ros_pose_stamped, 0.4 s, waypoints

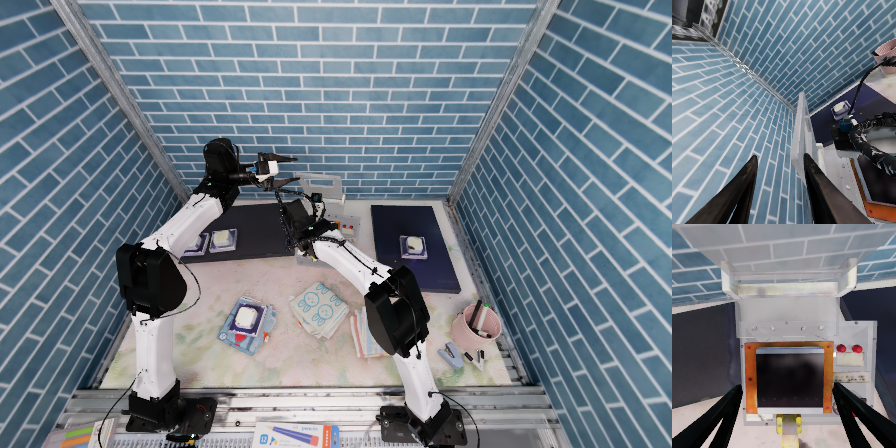R 481 -20 160, 73 -6 -68, -9 -100 -1, 93. L 537 38 351, 22 -98 -1, -68 -15 -72, 48. Camera -30 -91 800, 64 1 -77, 3 -100 1
right_pose: {position: {x: 0.4815, y: -0.0205, z: 0.1603}, orientation: {x: 0.915, y: -0.044, z: 0.400, w: 0.013}}
right_gripper: {position: 0.0928}
left_pose: {position: {x: 0.5366, y: 0.0385, z: 0.3508}, orientation: {x: 0.336, y: -0.624, z: 0.679, w: 0.192}}
left_gripper: {position: 0.0483}

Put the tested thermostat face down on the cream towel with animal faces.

right_pose: {position: {x: 0.4869, y: -0.0244, z: 0.1433}, orientation: {x: 0.917, y: -0.049, z: 0.395, w: 0.022}}
right_gripper: {position: 0.0934}
left_pose: {position: {x: 0.5352, y: 0.0374, z: 0.3464}, orientation: {x: 0.341, y: -0.626, z: 0.673, w: 0.198}}
left_gripper: {position: 0.0477}
